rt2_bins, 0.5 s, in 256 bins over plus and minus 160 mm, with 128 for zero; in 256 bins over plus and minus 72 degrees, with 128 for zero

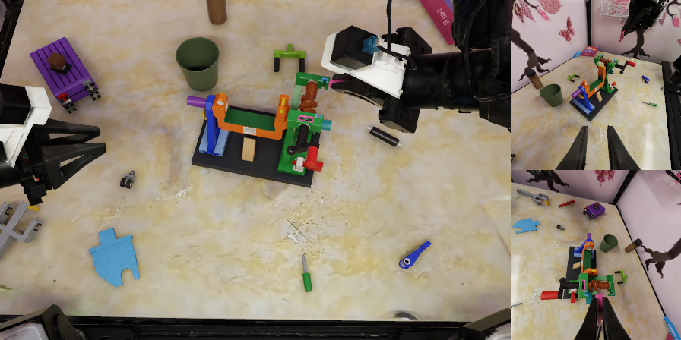R 309 -92 278, 40 70 -59, 91 -21 36, 8. L 250 231 233, 45 -85 -30, -88 -47 1, 24. Camera -2 12 712, 41 1 -91, 1 -100 -1

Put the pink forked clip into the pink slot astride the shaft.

0 134 134 90 160 146 140 255 128 128 128 128 128 128 192
